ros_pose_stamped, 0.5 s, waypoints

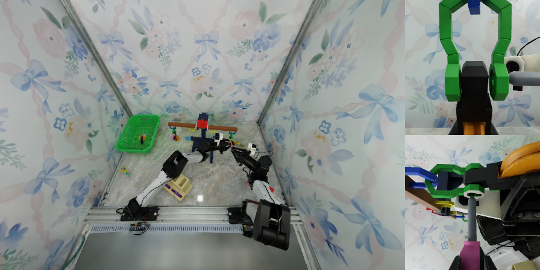R 299 -236 237, 71 70 2, 2 0 -100, 19. L 383 -250 188, -2 -93 37, -100 3 1, 21. Camera -121 -56 898, 63 0 -78, 0 -100 0
right_pose: {position: {x: 0.2991, y: -0.2360, z: 0.2368}, orientation: {x: -0.650, y: 0.265, z: -0.282, w: 0.654}}
right_gripper: {position: 0.0194}
left_pose: {position: {x: 0.3829, y: -0.2497, z: 0.1885}, orientation: {x: 0.396, y: -0.401, z: 0.575, w: 0.593}}
left_gripper: {position: 0.0208}

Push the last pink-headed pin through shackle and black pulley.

right_pose: {position: {x: 0.2992, y: -0.2366, z: 0.2363}, orientation: {x: -0.647, y: 0.267, z: -0.283, w: 0.656}}
right_gripper: {position: 0.0075}
left_pose: {position: {x: 0.3703, y: -0.2483, z: 0.1889}, orientation: {x: 0.377, y: -0.424, z: 0.565, w: 0.599}}
left_gripper: {position: 0.0115}
